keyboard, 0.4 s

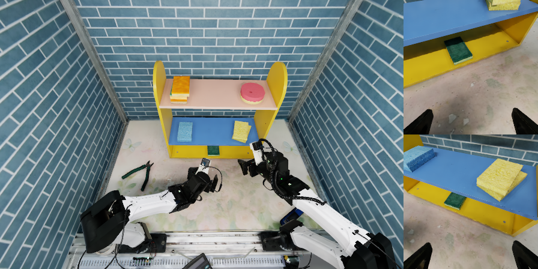R 219 694 431, -37 47 80, 91 0 41, 93. L 25 758 387, 36 50 79, 91 0 -42, 93. Camera 894, 0 77 63, 100 0 0

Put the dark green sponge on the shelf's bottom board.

esc
